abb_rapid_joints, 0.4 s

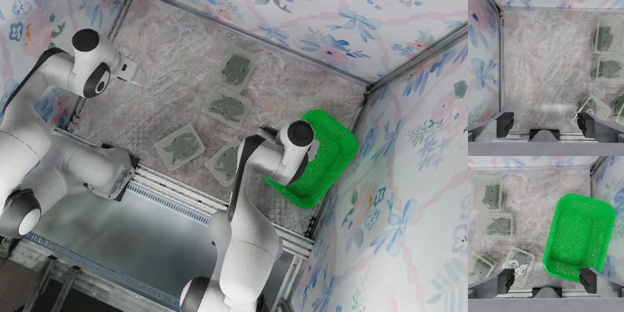R joints 0 -38 1 -158 1 119 45, 331 -301 317, -1 0 -100, 0 -100 0, 78. L joints -1 -38 1 -159 0 119 44, 325 305 312, -3 -1 -100, 2 -100 1, 78. Camera 172 -194 1425, 5 3 -100, 41 -91 -1
T_ROB_R: MoveAbsJ [-0.4,-37.7,1.1,-157.7,0.9,119.2,45.0], vmax, fine, tool0;
T_ROB_R: g_MoveTo 78.0;
T_ROB_L: MoveAbsJ [-0.6,-38.1,1.1,-158.8,0.0,119.0,44.1], vmax, fine, tool0;
T_ROB_L: g_MoveTo 78.0;

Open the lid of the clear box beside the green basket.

T_ROB_R: MoveAbsJ [6.8,-37.7,0.2,-161.4,0.2,123.3,26.1], vmax, fine, tool0;
T_ROB_R: g_MoveTo 44.0;
